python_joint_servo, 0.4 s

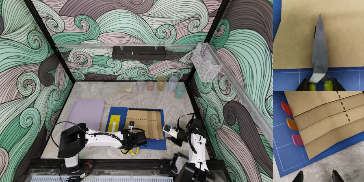R joints -27 55 30 -59 -38 -94, 169 -276 87, 36 51 -78, 90 -41 15, 41. L joints -75 108 67 -39 -26 -69, 162 -28 43, 47 -4 -88, -8 -100 0, 34. Camera -127 -68 887, 65 1 -76, 1 -100 0
right.servo_j([-0.471, 0.961, 0.515, -1.021, -0.659, -1.633])
right.gripper.move(0.041)
left.servo_j([-1.305, 1.878, 1.162, -0.688, -0.460, -1.200])
left.gripper.move(0.034)

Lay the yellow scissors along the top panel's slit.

right.gripper.move(0.042)
left.servo_j([-1.304, 1.901, 1.158, -0.671, -0.523, -1.218])
left.gripper.move(0.020)
